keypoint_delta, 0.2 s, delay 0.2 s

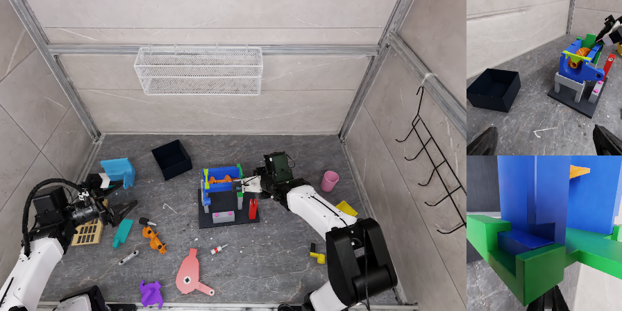R 80 732 513, -32 70 64, -10 -69 72, 9. L -321 657 405, 72 24 65, 67 -1 -74, 88. Camera 873, 0 76 65, 100 0 0

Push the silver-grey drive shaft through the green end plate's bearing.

R494500499500494507502506494 L500500500
